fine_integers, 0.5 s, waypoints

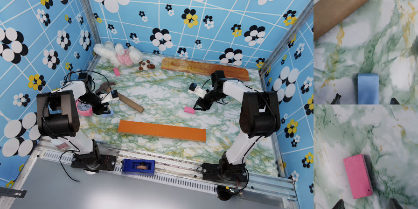R 334 -189 61, 11 43 -90, 88 -46 -11, 49. L 273 297 57, 17 -37 -91, -92 -40 -1, 50. Camera -193 13 851, 54 2 -84, 8 -100 2
33447,-18857,6106,-23941,-14188,-4639,4915,27279,29706,5736,24030,-15702,5199,4965

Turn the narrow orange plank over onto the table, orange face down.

34123,-20372,9488,-24632,-10585,-5121,8938,27278,22375,8701,23368,-17177,2970,8956
